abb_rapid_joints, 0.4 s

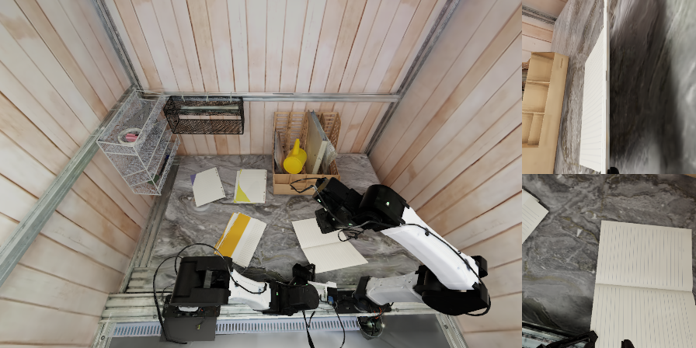R joints 54 76 97 -91 16 35, 185 -138 295, 41 11 -91, 27 -96 0, 17. L joints -92 104 47 24 -44 41, 100 -129 90, 67 -63 -39, -55 -7 -83, 1. Camera -113 68 884, 63 -2 -77, -2 -100 1
T_ROB_R: MoveAbsJ [53.8,76.1,97.3,-91.1,16.3,35.1], vmax, fine, tool0;
T_ROB_R: g_MoveTo 17.0;
T_ROB_L: MoveAbsJ [-92.2,104.2,46.6,24.4,-44.3,40.5], vmax, fine, tool0;
T_ROB_L: g_MoveTo 1.4;

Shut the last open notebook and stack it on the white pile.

T_ROB_R: g_MoveTo 16.1;
T_ROB_L: MoveAbsJ [-95.6,91.5,53.4,-13.3,-60.9,23.7], vmax, fine, tool0;
T_ROB_L: g_MoveTo 0.0;
